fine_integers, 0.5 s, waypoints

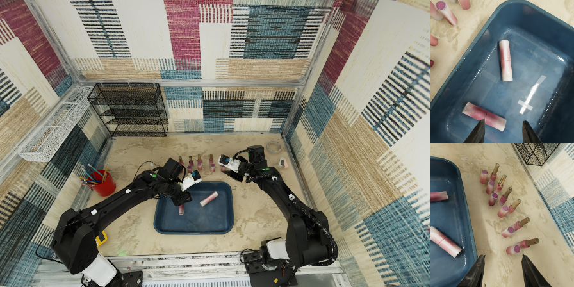R 358 -178 191, 56 61 -56, 83 -43 36, 43. L 267 7 139, 12 -45 -88, -93 -37 6, 42. Camera -116 -48 911, 65 -10 -75, -14 -99 2
35844,-17820,19141,-21120,-15637,-13734,4304,26714,692,13935,23108,-15369,5180,4169

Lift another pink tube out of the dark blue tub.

32820,-22661,20555,-17166,-18059,-15260,4366,28489,-7125,9037,25612,-15305,3071,4126
